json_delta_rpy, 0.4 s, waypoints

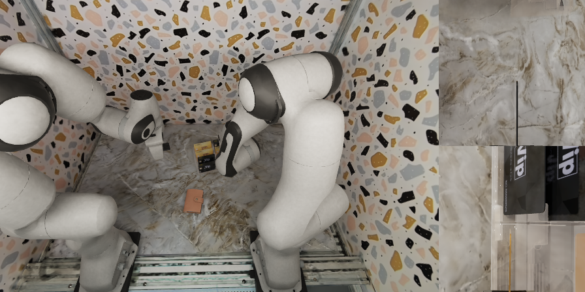R 382 -139 57, 14 4 -99, 95 26 15, 1. L 377 166 178, 7 2 -100, -96 -26 -7, 1. Camera -208 -72 868, 65 -3 -76, -2 -100 2

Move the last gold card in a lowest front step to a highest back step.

{"right": {"position": {"x": 10.8, "y": -13.7, "z": 58.3}, "rotation": {"roll": -0.1, "pitch": -0.5, "yaw": -0.4}, "grip": 0.00}, "left": {"position": {"x": 3.1, "y": -28.2, "z": -1.0}, "rotation": {"roll": 0.0, "pitch": 0.1, "yaw": 0.0}, "grip": 0.00}}
